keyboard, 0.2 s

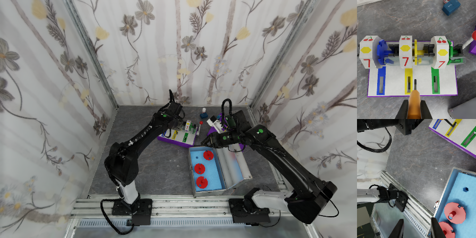R 132 604 345, -73 67 15, 67 66 34, 32. L -10 695 527, 20 82 54, 95 -2 -31, 15. Camera 901, 1 77 63, 100 -1 0

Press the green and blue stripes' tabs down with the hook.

L> d19 f1 s6 x15
